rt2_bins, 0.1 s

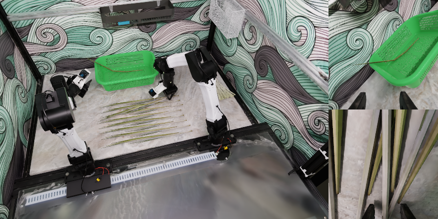R 348 -160 19, -1 -1 -100, 97 23 -1, 32. L 412 255 190, 83 -53 -16, -52 -66 -54, 41. Camera -509 94 929, 63 -17 -75, -26 -97 0

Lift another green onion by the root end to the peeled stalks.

0 128 128 128 128 128 128 175 128 128 128 128 128 128 139
